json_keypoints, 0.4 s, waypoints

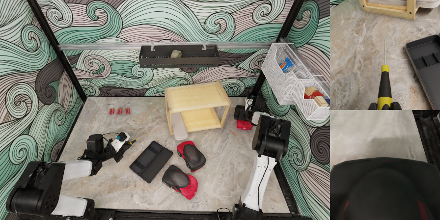R 560 -466 37, 69 -8 -72, -13 -99 0, 90. L 319 186 82, 65 -60 -48, -74 -65 -19, 15. Camera -128 -43 859, 66 5 -75, 3 -100 -4
{"right": {"points": [477.0, -455.9, 123.5, 566.6, -411.6, 37.3, 552.7, -520.5, 36.8]}, "left": {"points": [241.1, 257.1, 139.3, 305.9, 174.3, 79.0, 331.6, 196.9, 85.5]}}

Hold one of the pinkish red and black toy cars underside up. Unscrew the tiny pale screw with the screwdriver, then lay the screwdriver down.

{"right": {"points": [476.9, -455.6, 134.1, 565.2, -421.0, 47.7, 553.7, -510.8, 47.5]}, "left": {"points": [241.2, 257.1, 139.3, 311.4, 179.1, 80.4, 326.2, 192.1, 84.1]}}
